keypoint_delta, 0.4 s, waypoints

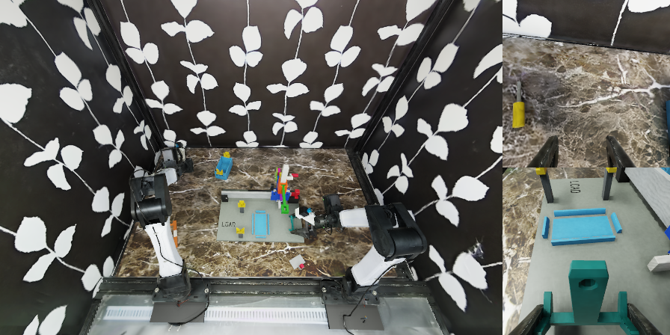R 192 840 372, -87 48 10, 12 1 99, 67. L -317 798 679, 7 62 78, 99 -15 3, 41. Camera 883, 1 77 63, 100 -1 0

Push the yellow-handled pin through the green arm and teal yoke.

R476490490489459527472454446 L472499494451522495460509477
